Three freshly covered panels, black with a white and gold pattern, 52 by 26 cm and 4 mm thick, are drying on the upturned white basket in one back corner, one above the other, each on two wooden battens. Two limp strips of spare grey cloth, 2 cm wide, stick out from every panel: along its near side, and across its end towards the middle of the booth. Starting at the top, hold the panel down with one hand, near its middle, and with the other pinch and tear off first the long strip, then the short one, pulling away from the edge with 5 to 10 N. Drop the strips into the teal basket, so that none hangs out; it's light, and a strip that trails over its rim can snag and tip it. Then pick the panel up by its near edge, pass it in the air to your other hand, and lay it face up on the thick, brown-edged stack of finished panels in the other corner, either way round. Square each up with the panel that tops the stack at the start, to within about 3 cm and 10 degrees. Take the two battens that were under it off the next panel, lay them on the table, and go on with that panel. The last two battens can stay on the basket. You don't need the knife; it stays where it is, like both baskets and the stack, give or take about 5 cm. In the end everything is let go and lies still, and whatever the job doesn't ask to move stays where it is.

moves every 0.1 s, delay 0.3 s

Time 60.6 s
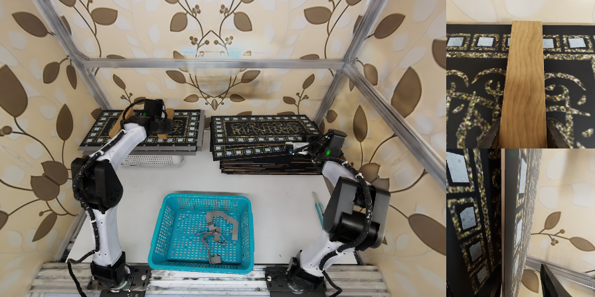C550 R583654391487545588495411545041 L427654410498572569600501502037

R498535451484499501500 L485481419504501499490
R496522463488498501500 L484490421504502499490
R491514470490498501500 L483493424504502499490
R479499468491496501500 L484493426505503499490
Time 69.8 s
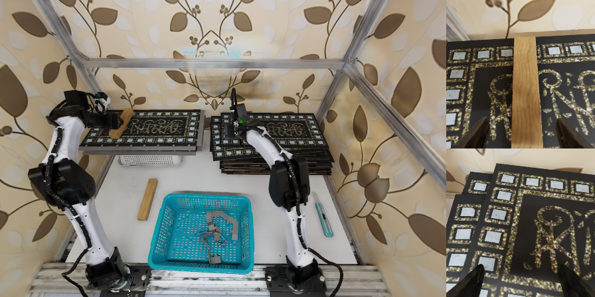C550 R511663410491572569599500513079 L371644409506572569600499492068

R501521501
R501519500
R500515498
R500514496499498499500
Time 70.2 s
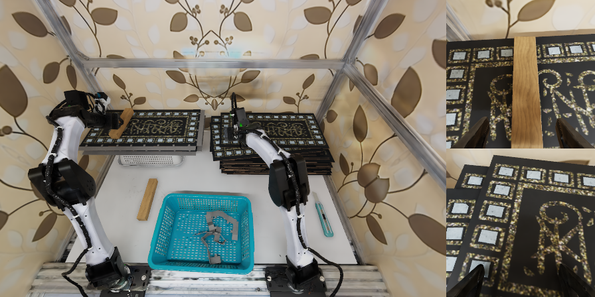C550 R511667410491572569599501513079 L371644409506572569600499492068

R498515491498497499500
R496515485497496499500
R494515480496495499500
R494515476495494499500
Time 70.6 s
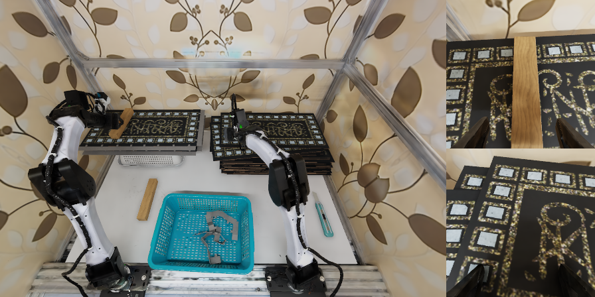C550 R510668411490570571599501513079 L371644409506572569600499492068

R492515472494493498500
R490515469493492498500
R487515468493492498500
R485515467493491498500
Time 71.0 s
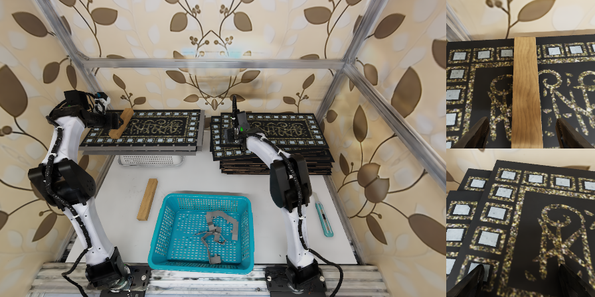C550 R510668410489567573599500515079 L371644409506572569600499492068

R484515466493491498500
R483515466493491498500
R484515467493491498500
R484515468493491498500
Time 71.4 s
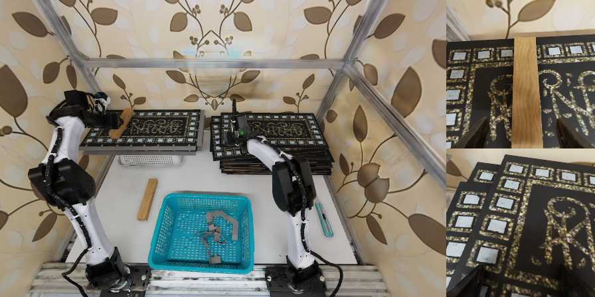C550 R509668406486567573598500519079 L371644409506572569600499492068

R487515471493491498500
R488515474493492498500
R490515477493493498500
R492515478493494498500
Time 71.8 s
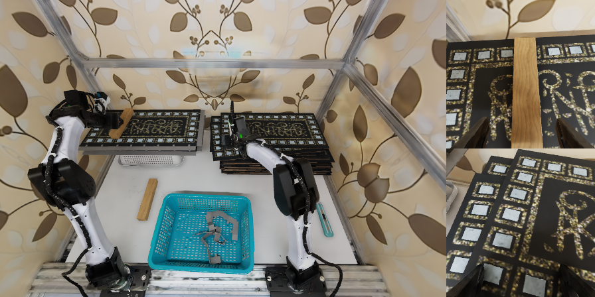C550 R506668402482567572597500523079 L371644409506572570600499492068

R492515479493495498500
R492515479493495498500
R492515479493495498500
R492515479493495498500
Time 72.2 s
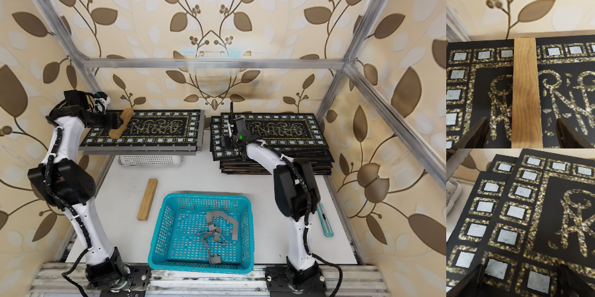C550 R505668401481567572597500525079 L371644409506572570600499492068

R494515481493496498500
R497515486493497498500
R500514490494498498500
R501513493495499498500
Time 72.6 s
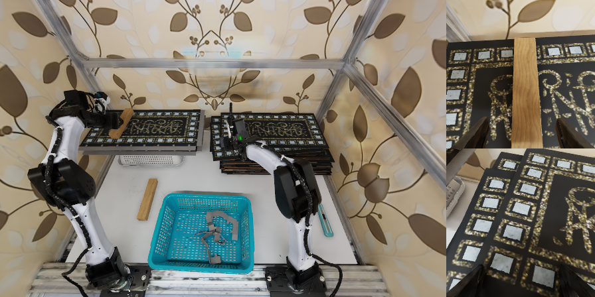C550 R504668399479568571596500527079 L371644409506572570600499492068

R500513493495499498500
R501513493495499498500
R501512493495499498500
R501512493495499498500
R500512493496499498500
R501512494496499498500
R501512494496500498500
R501512494496500498500
R501512494496500498500
R501512494496500498500
R501512495496500498500
R501512495496500498500
R501511495496500498500
R501512494496500498500
R502507493496500499500 L500502500
R502502492496500499500 L500505500
R505489489496500498500 L501510500
R509476487497500498500 L501513501
R523465486500499494500 L501515502
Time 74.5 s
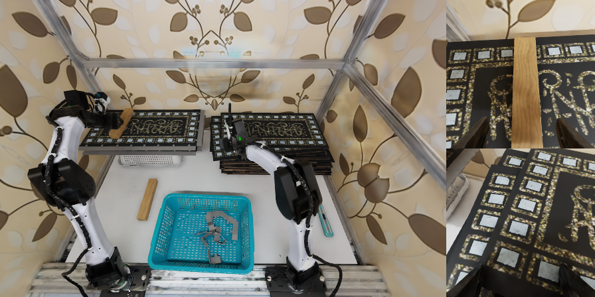C550 R503668397478568570596500529079 L371644408506572569600499492068

R537453489504498491500 L502515504
R560449493512496484492 L502513505503500501495
R576445500519494479492 L502511506504499502495
R591441507526492475489 L502506506504499502500
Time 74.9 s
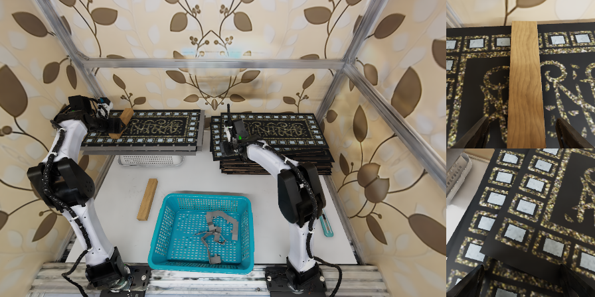C550 R504668388479577560594498535079 L372651407507573567600498492068

R596440513530489471493 L502505505503499502500
R595439515533487469490 L500505505501499501460
R593435519536485467493 L500505503500499501460
R592432522537484467490 L501505502499500500476
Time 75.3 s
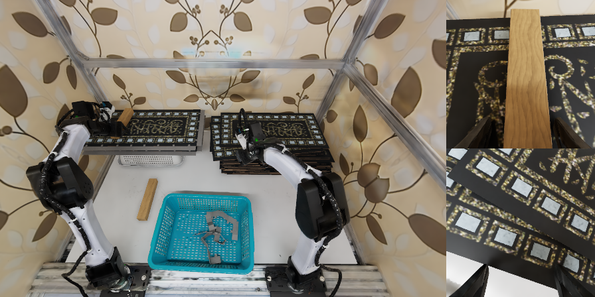C550 R525668376488584554586482547068 L372655408506572569600498492064

R593430523538483465493 L502505502499500501485
R594435526538484466491 L502499501499500501485
R594439526537484466495 L502493500499500501485
R594445530536484467494 L500478493
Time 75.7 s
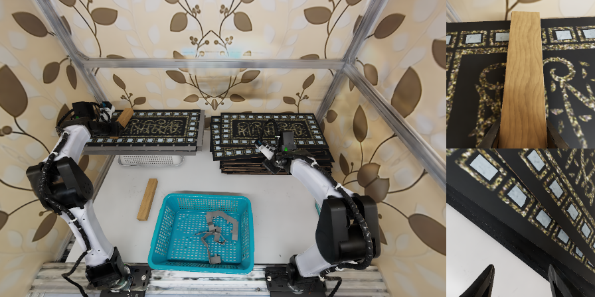C550 R552667369500580560567456559055 L371655408506571570600499493036

R595448533535484467500 L499465486
R594451535535485467494 L496463466500499501490
R594458534532486467500 L495463447
R583463532530488469500 L490471426503499501490
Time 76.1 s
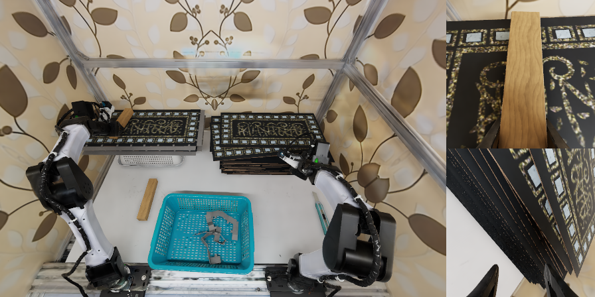C550 R579668366506572569545436563047 L372654407506572569600498493036

R574461532528490471500 L486478418504499502490
R558457535527493475500 L486487419505500502490
R548453536526496478500 L488490424506502502490
R540447535525499480500 L489491426506503502490
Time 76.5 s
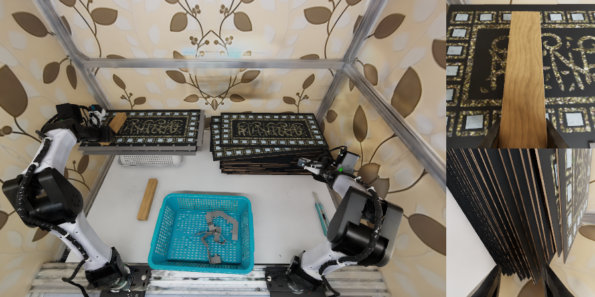C550 R602675368506564577527425560042 L370647388504575566600497497036

R538444531524502482500 L490490426506504503490
R536442527522504483500 L493497430505505502490
R536442525521505484500 L497507433504506501490
R535442524520505485500 L503532454502507500490
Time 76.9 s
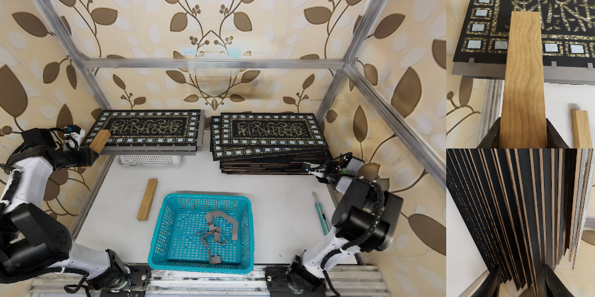C550 R607680371503560580517421559042 L364646359500574567600497503036

R535443523520505486500 L506551472502508499490
R534444522520506486500 L508567491502509499490
R534446521519506486500 L503569502505508501490
R531450519518506487500 L496566509507506504490
